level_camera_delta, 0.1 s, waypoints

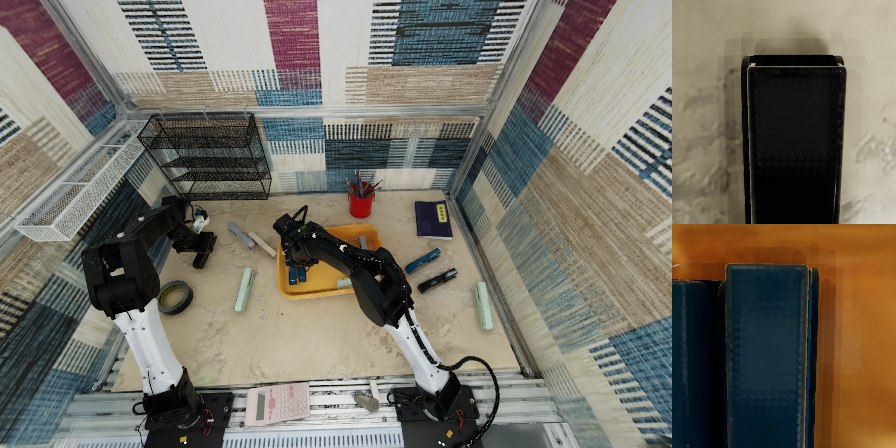R -128 755 451, -16 94 30, 98 12 14, 25. L -486 765 507, 2 97 22, 100 0 -9, 50. Camera 794, -1 78 63, 100 1 0

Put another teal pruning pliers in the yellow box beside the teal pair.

R500499500500501500506 L500500499500500500450
